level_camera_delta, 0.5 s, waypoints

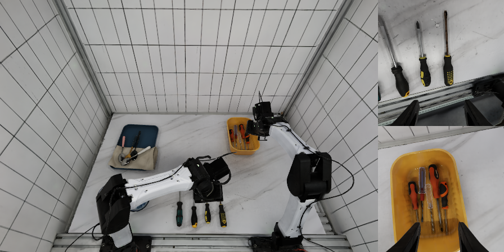R 334 743 609, 5 83 56, 98 5 -17, 49. L 94 759 260, 30 95 -5, 95 -30 -2, 59. Camera 891, 0 76 65, 100 0 0

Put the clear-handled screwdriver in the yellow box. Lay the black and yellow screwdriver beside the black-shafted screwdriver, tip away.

R497473503507502500501 L499500500500500500501
